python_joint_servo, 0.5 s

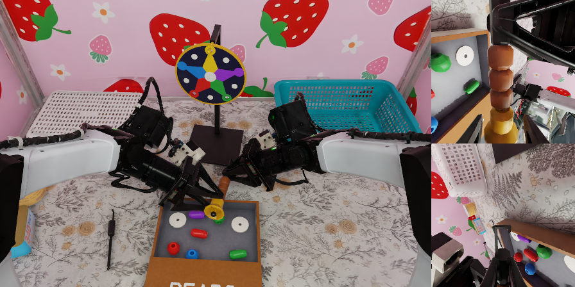R joints 24 104 64 -12 -40 61, 353 -28 119, 17 79 -59, -29 -54 -79, 14. L joints -27 101 66 -31 55 -34, 269 15 141, -16 -84 -51, 1 -52 85, 46. Camera -119 0 714, 69 1 -73, 1 -100 0
right.servo_j([0.425, 1.811, 1.126, -0.212, -0.696, 1.056])
right.gripper.move(0.014)
left.servo_j([-0.464, 1.766, 1.148, -0.543, 0.964, -0.597])
left.gripper.move(0.046)

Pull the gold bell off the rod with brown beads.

right.gripper.move(0.000)
left.servo_j([-0.480, 1.784, 1.140, -0.473, 0.956, -0.631])
